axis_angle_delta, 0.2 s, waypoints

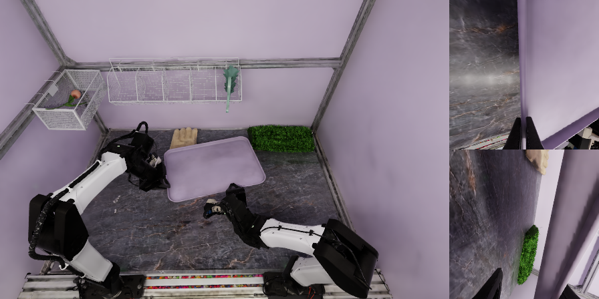R 292 -112 129, 90 10 -43, 42 11 90, 50. L 306 142 156, 4 -44 -90, 24 -87 43, 4. Camera -127 -72 895, 63 -1 -77, -2 -100 0

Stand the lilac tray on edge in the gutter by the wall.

right position: 1.1 1.0 0.6; rotation: 0.65 -0.61 0.45 2.1; gripper: 5.0
left position: 0.0 0.0 0.0; rotation: 0.94 -0.30 0.15 0.1; gripper: 0.0
